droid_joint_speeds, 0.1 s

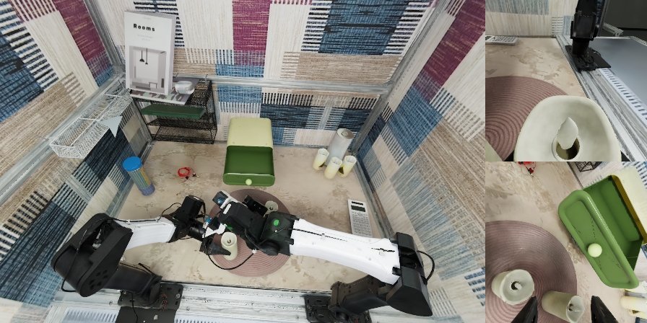R joints 71 86 72 -36 44 -8, 235 15 228, 80 21 -56, 57 -55 61, 47. L joints -26 81 25 4 73 48, 147 55 107, -25 -94 -22, -97 24 8, 52. Camera -99 6 817, 66 3 -75, 7 -100 1

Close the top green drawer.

[-0.15, 0.21, -0.16, 0.59, 0.26, 0.90, 0.50, -0.01, 0.34, -0.14, 0.39, -0.03, -0.03, 0.88]
